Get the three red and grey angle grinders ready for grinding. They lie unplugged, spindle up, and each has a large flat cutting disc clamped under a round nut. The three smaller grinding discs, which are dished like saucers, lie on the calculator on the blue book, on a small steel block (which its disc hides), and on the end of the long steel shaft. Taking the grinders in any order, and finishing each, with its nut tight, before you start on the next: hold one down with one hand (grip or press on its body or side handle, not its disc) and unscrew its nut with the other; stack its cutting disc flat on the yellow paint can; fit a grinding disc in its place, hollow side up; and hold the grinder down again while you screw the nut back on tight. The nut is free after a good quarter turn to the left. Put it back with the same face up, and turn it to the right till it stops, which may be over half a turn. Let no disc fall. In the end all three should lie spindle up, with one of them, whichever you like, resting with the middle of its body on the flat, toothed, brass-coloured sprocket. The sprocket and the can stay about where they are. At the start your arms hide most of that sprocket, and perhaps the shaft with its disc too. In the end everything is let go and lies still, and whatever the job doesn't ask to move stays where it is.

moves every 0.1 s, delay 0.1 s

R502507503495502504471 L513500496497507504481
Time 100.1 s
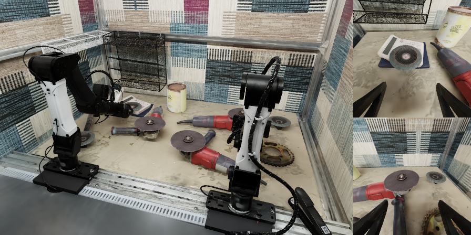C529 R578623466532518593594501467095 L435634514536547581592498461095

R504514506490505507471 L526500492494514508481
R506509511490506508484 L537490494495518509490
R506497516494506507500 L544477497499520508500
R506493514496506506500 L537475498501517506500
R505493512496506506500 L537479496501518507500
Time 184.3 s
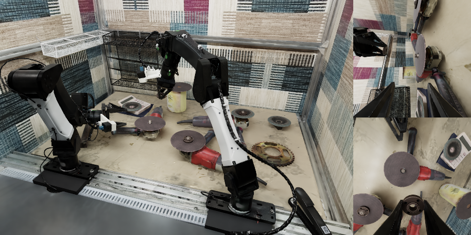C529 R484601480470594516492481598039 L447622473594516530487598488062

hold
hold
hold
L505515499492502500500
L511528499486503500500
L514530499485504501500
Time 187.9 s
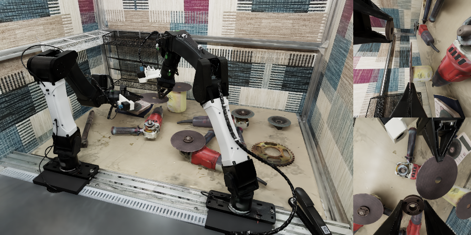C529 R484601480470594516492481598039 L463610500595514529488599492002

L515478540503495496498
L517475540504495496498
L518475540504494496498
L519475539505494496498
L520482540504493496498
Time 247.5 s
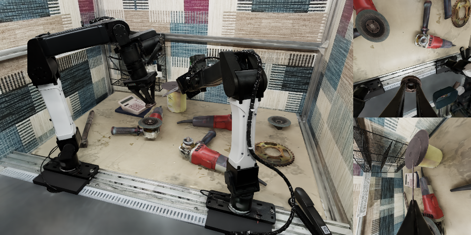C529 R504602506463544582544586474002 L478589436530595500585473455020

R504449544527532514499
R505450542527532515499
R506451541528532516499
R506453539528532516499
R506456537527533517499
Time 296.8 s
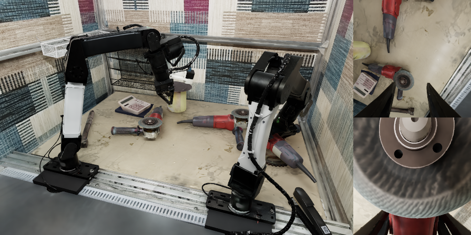C529 R593634446487594533596503529071 L494597463524596514508513401059

R504487516509498499490
R502489514508498500490
R502490514508498500490
R502490514508498500490
R502489514508498500490
R502489514508498500490
R503489514508498499490
R502489514508498500490
R502489513507498500490
R501490511506498500490
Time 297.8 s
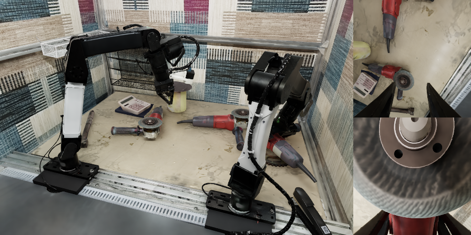C529 R593634447487593535595502530071 L494597463524596514508513401059

R501491509505499500490
R502492507504499500490
R503493506503500499490
R502494504
R502497502
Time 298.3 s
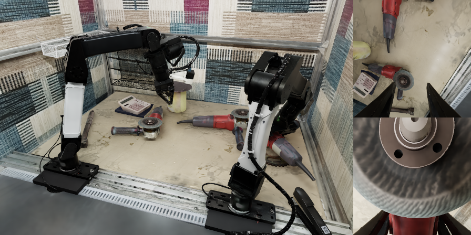C529 R594632449487591538595501531071 L494597463524596514508513401059

hold
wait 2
R502506501501500499490
R504514503502501498490
R503520502
R501526500
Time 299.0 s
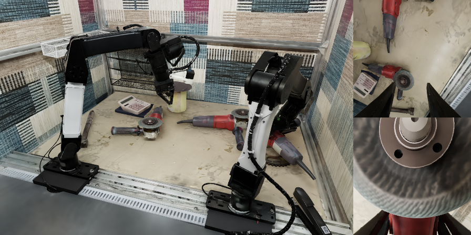C529 R595632451489591541595497531071 L494597463524596514508513401059

R497531496
R495533493497501503490
R493531492496501504490
R493529492496501503490
R493529488494501503490
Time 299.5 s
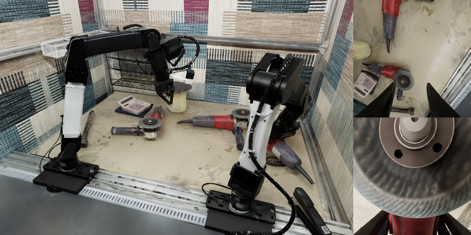C529 R595639451488591540595498531071 L494597463524596514508513401059

R491531482491501504490
R488535475487502505490
R486538469484502505490
R484540463482502505490
R481545455478502506490
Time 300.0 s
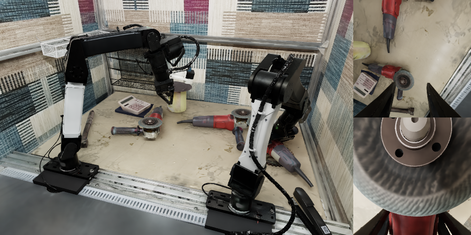C529 R594641450487591539595500531071 L494597463524596514508513401059

R481544455478502506524
R481544455478502506524
R481543455478503506522
R479547447473503507500
R477550443471504508500
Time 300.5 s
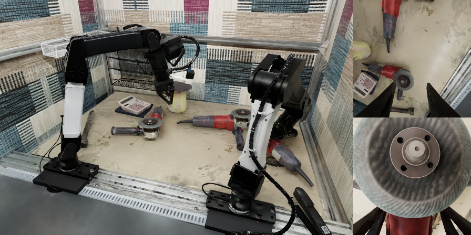C529 R596640454488588545595496532094 L494597463524596514508513401059

R477550442471504508500
R479547445472504507500
R484537452475503505500
R490523463480502502500
R491519466482502502500
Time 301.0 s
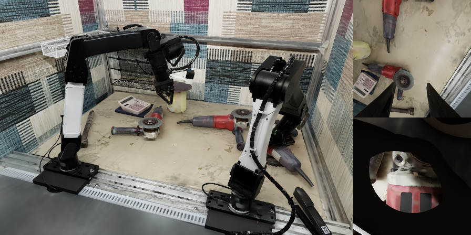C529 R592647448484592537595504531094 L494597463524596514508513401059

R492511464484503500500
R492504461486504499500
R494492456489506496500
R496478455493508493500
R497466456497509491500
R498460459500509489500
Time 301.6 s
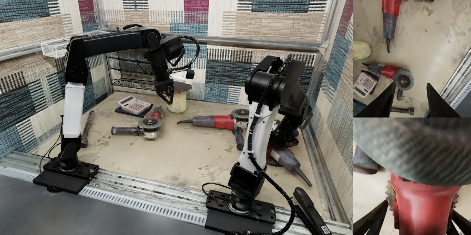C529 R594640441494591540597495525095 L494597463524596514508513401059

R498467463500509490500
R502474468500509490500
R503475477501507489500
R504473484502505488500
R505475490502504488500
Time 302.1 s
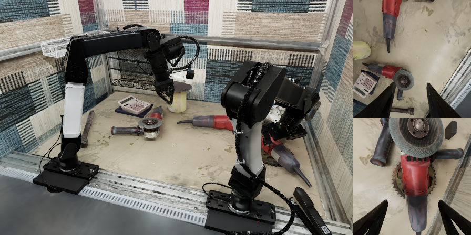C529 R594625435509586550596480517095 L494597463524596514508513401059

R506481491501504489500
R506491491498504493500
R506497491497504495500
R506501491496504496500
R506501491496504496500
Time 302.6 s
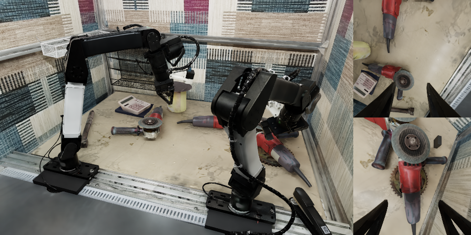C529 R594620435514583554595474516095 L494597463524596514508513401059

R506501491496504496500
R506501491496504496500
R506501492496504496500
R504502493497503497500
R502503495497502499500
R500503497
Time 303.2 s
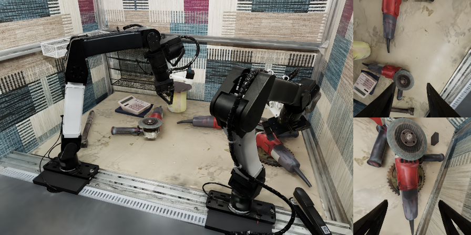C529 R596620433519584551594470514095 L494597463524596514508513401059

R499502499
hold
hold
hold
hold
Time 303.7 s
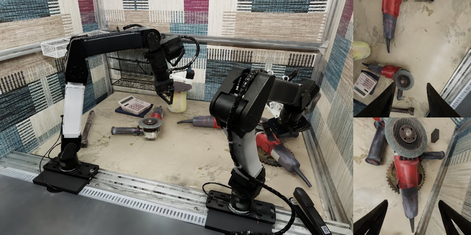C529 R596620432519584550595470514095 L494597463524596514508513401059

hold
hold
hold
hold
hold
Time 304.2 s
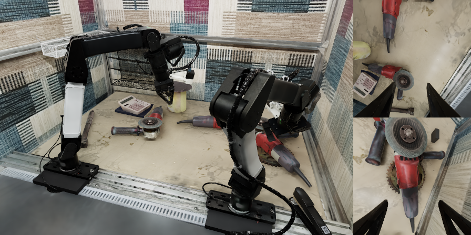C529 R596620432519584550595471514095 L494597463524596514508513401059

hold
hold
hold
hold
hold
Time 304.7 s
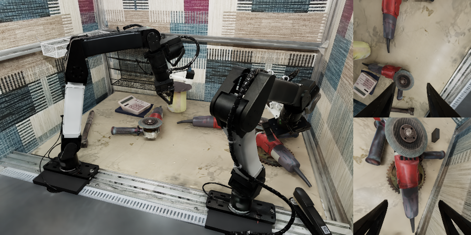C529 R596620432519585550595471514095 L494597463524596514508513401059

done
